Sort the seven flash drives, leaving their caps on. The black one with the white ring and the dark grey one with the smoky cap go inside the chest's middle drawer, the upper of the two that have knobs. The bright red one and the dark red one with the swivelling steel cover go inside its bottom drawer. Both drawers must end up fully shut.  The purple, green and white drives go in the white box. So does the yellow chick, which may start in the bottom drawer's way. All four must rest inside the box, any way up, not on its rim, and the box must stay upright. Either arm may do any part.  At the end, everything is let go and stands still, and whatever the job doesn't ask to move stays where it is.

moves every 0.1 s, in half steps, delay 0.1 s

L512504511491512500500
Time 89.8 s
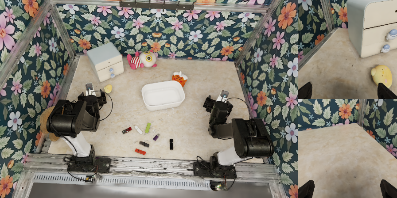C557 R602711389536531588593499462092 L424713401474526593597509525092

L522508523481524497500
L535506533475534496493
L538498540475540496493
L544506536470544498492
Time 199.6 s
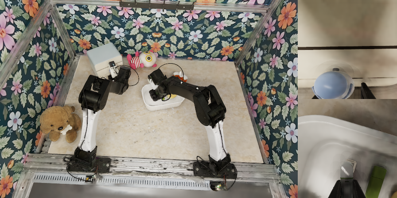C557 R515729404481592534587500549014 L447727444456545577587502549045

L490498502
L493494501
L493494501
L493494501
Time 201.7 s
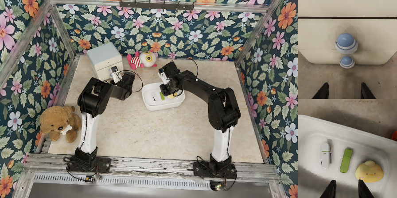C557 R532715402482592536588500547030 L451725432452543577586503552045

R584474460497494501500 L510488494
R581472461500494500500 L505492498
R554478465500492500500
R547482466497492501500
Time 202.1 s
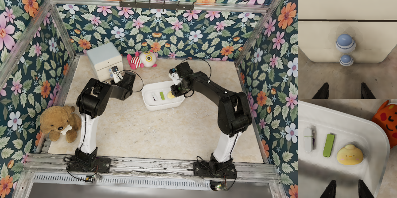C557 R545712400482591536589500546030 L452723432453543577586502551045

R542486466497492501500
R544490462496492500500
R539488464496494500500
R530488468497494501500
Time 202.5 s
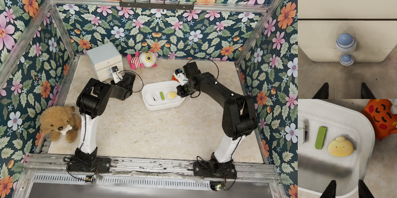C557 R552711398482591536588500547030 L452723431453543577586502551045

R524490467497494501500
R524494467497494501500
R523494469
R522492471
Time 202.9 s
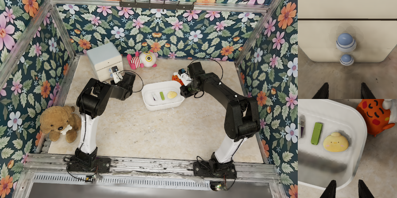C557 R555710397481591536588499547030 L452723431453543577586502551045

R520492470
R520492470
R516494470
R510494471
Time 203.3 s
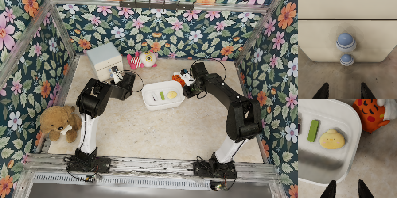C557 R558710397481591536588499548030 L452723431453543577586502551045

R505496473
R502496474
R502496474
R502496474
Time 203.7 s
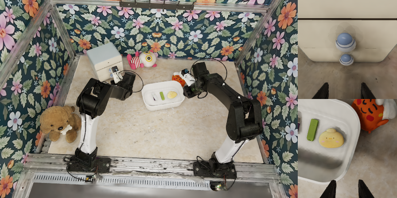C557 R558710396481591536588499548030 L452723431453544577586502551045

R502496479
R502498487
R501502494
R500504496
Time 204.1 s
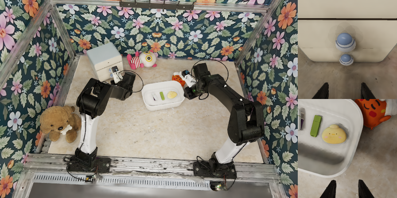C557 R558709394480592535587500549030 L452723431454544577586502551045

hold
hold
hold
hold
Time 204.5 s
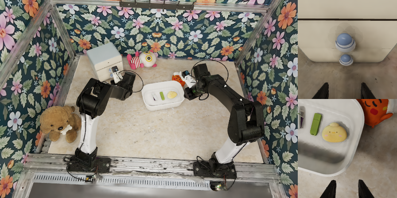C557 R558709393480592534587501549030 L452723432454543577586502551045

hold
hold
hold
hold
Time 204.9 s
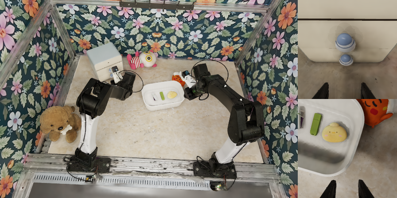C557 R558709393480592534587501549030 L452723432454543577586502551045

hold
hold
hold
hold
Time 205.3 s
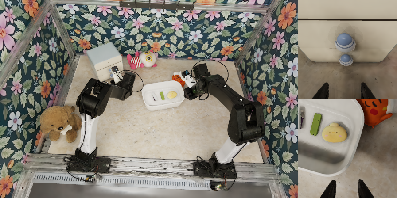C557 R558709393480592534587501549030 L452723432454543577586502551045

hold
hold
hold
hold
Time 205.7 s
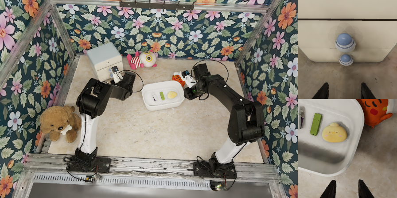C557 R558709393480592534587501549030 L452723432454543577586502551045

done
